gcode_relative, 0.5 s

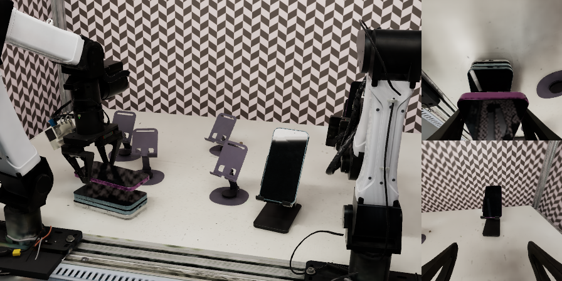R 378 -294 137, 100 -1 -9, -2 -100 -7, 98. L 172 235 74, -2 -8 -100, 97 -26 0, 71. Camera -780 -223 562, 90 21 -38, 22 -97 0

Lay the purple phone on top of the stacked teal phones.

T2 G91 G1 X1.2 Y1.2 Z-8.3 A-0.1 B-0.1 C0.1 S54.0
